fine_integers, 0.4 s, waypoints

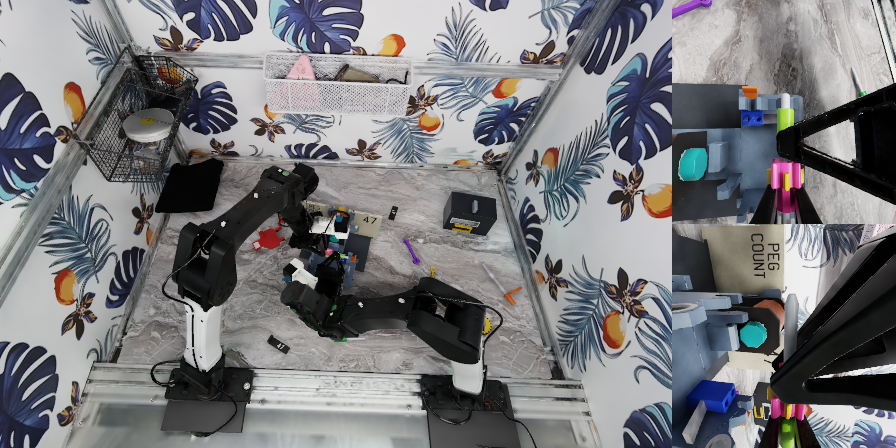R 290 14 147, 97 -19 -15, 14 -4 99, 10. L 307 51 152, -22 -48 -85, -97 20 14, 10. Camera -144 17 936, 56 0 -83, 3 -100 2
28989,1428,14670,14228,11537,10067,1030,30707,5080,15192,16989,-20021,3146,1039

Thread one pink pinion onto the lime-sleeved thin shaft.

28930,1277,14465,14165,11677,9976,0,30757,5040,15042,16825,-18826,1629,512
